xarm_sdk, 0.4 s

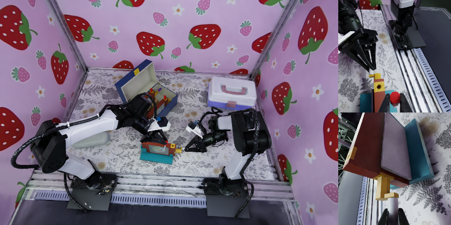R 159 -125 71, -29 87 -40, 70 -9 -71, 12. L 140 -15 189, -32 -79 -52, -95 26 18, 11. Camera -194 -42 911, 56 1 -83, 4 -100 1
right.set_servo_cartesian([159.2, -124.8, 70.8, -119.7, -35.7, 36.7])
right.set_gripper_position(107)
left.set_servo_cartesian([140.2, -15.2, 189.3, 161.0, -56.8, -89.5])
left.set_gripper_position(105)

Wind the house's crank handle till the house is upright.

right.set_servo_cartesian([163.1, -118.1, 81.2, -116.9, -38.5, 34.1])
right.set_gripper_position(71)
left.set_servo_cartesian([151.0, -38.3, 206.0, 176.3, -64.5, -107.5])
left.set_gripper_position(0)
